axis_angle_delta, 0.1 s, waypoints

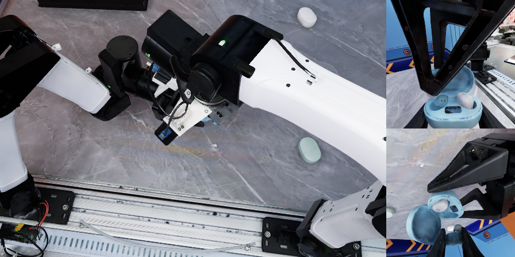R 210 -66 191, 43 -1 -90, 57 77 27, 19. L 206 -55 139, -30 -95 -1, -95 30 -12, 58. Camera -99 -70 701, 42 5 -91, 13 -99 0

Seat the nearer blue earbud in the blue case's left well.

right position: 0.0 0.0 -0.1; rotation: -0.97 -0.24 -0.05 0.5; gripper: 1.4
left position: 0.1 -0.1 0.1; rotation: -0.74 0.59 -0.32 0.4; gripper: 4.6
